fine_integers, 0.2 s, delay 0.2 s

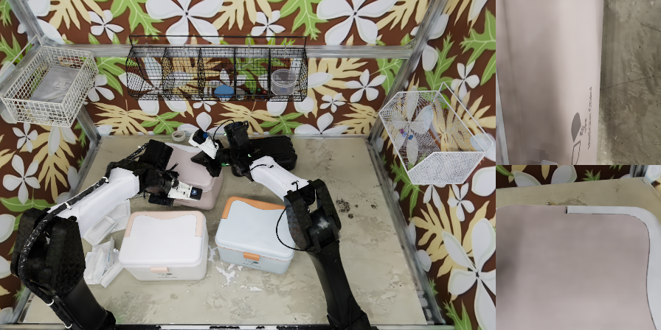R 482 111 168, 21 91 -36, 98 -21 3, 0. L 390 169 112, 34 -17 -92, -91 20 -37, 0. Camera -106 -59 876, 63 0 -78, 0 -100 0
48155,11110,16758,-16574,-13644,-11652,0,39011,16864,11160,-18174,22952,-5248,0

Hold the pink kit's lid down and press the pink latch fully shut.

47408,10637,15311,-17226,-13486,-10963,0,40429,16629,12425,-17908,22624,-5924,0
